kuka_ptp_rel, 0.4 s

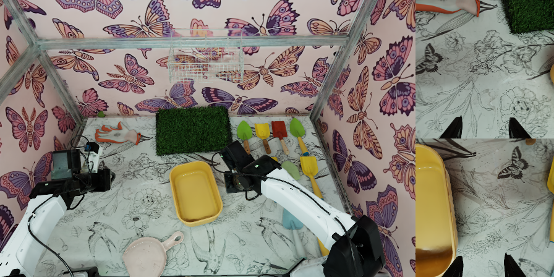R joints 35 82 69 -54 13 26, 291 -143 162, 43 4 -90, 11 -99 1, 39. L joints 5 67 50 -35 12 5, 320 295 163, 62 -17 -76, -11 -99 13, 46. Camera -107 -40 888, 63 -1 -78, -2 -100 0

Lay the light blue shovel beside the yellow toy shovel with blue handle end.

R: PTP_REL {A1 -0.04, A2 0.18, A3 0.17, A4 0.03, A5 -0.03, A6 0.01}
R: GRIP(39.8)
L: GRIP(45.5)
